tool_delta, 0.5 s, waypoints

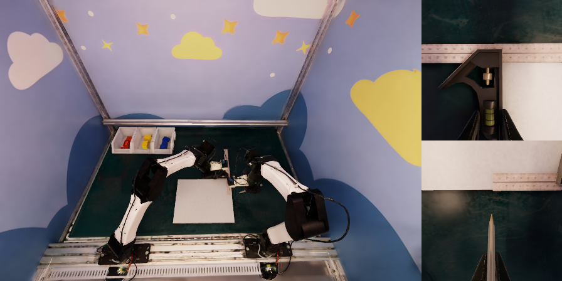R 202 808 405, -9 99 4, -1 -4 100, 7. L 43 860 512, 51 86 2, 2 0 -100, 27. Camera 891, 2 74 67, 100 -3 0

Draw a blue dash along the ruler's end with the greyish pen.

R502494501503501499493 L500500500500500500473
